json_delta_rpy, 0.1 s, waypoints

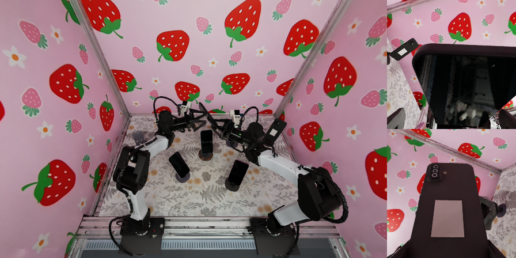R 371 -27 327, 48 88 7, 34 -11 -94, 72. L 413 20 326, 19 -97 12, -30 6 95, 95. Camera -114 70 888, 63 0 -77, 0 -100 0

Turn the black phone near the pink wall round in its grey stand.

{"right": {"position": {"x": -4.7, "y": 1.1, "z": 4.4}, "rotation": {"roll": -5.4, "pitch": -6.9, "yaw": -0.1}, "grip": 0.63}, "left": {"position": {"x": -17.9, "y": 35.1, "z": 2.6}, "rotation": {"roll": -1.1, "pitch": -2.1, "yaw": 0.1}, "grip": 1.00}}
